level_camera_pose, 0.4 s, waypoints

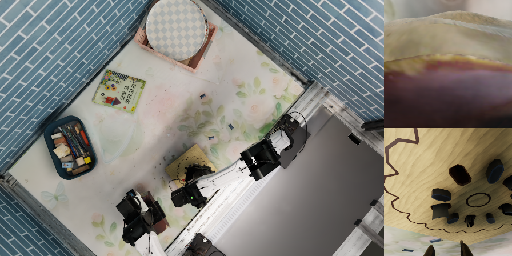R 30 1224 -42, 5 92 40, -98 -3 19, 24. L -166 1185 -222, 1 100 -2, 84 0 54, 74. Camera 1283, 0 100 9, 100 0 0
R507806240505592540402497519024 L458796194501600498584500554074

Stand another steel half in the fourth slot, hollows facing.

R510804251517595526426495567023 L458796194501600499584500554034
